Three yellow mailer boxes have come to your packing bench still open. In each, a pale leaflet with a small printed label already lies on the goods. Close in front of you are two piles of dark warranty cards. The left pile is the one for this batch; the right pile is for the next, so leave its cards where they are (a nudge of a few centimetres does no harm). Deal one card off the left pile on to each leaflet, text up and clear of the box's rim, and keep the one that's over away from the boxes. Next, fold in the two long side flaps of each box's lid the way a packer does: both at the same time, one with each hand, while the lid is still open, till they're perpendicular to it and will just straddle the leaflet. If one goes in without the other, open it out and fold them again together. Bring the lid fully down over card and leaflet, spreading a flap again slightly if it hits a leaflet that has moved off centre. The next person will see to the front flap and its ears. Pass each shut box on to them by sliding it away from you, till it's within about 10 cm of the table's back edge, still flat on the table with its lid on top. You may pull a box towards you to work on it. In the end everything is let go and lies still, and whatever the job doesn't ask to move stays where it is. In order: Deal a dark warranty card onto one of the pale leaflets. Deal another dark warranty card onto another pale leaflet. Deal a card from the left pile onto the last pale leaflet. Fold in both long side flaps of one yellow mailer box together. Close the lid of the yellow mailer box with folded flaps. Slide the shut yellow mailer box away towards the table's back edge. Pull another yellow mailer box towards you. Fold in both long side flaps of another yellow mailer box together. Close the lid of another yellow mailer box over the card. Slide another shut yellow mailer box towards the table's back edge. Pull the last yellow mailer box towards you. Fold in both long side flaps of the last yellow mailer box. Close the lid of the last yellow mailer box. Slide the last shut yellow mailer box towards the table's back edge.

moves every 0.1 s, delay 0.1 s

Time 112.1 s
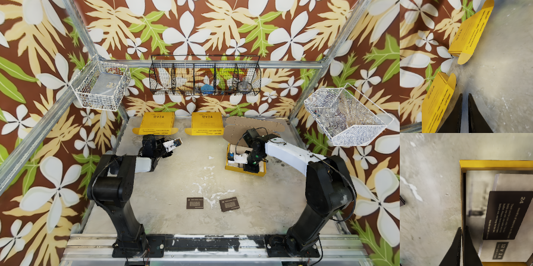C550 R561688345488599503521499598007 L468681384547543577543565437011

R503511496498501496515 L529481490494508484495
R504511493496501496500 L529481490494508484495
R504509492496500497500 L530482490494508484500
R504505493496500498500 L530484489494508484500
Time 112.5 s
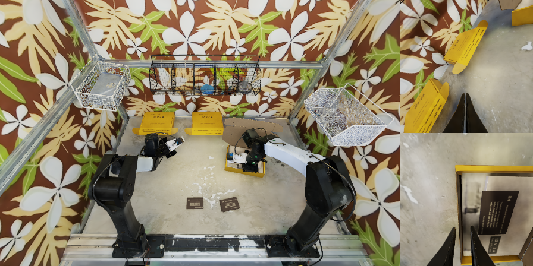C550 R561689346489599506521497598022 L476679382558540571548553430002

R503500494496500498500 L530485490494508484496
R502494495496500499500 L530486491494508484500
R503484496500501501500 L530486492494507484500
R504473499505502504500 L531489493494507484500
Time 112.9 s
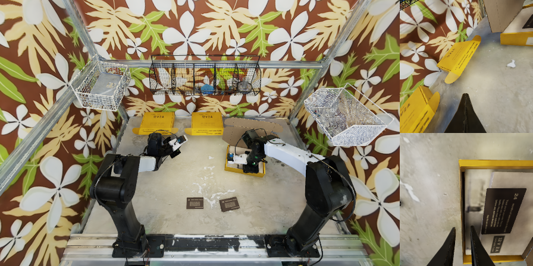C550 R562688344490599504521498598022 L484676380567535565551542425000

R508471503509505510500 L531492492493507484500
R513473504512507516500 L531492493493508484500
R515482505512509520493 L531491493493508484500
R512487508512508523493 L531489493494508484500
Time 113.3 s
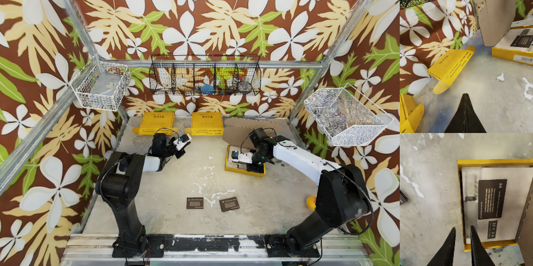C550 R568682343480597514531493595018 L493676379575530559551529419000

R507487512514507525493 L532489493494508484500
R505484515516506526500 L531489493494508484500
R505481516518505526500 L531489493494507484500
R505479517519505526500 L530488493494507484500
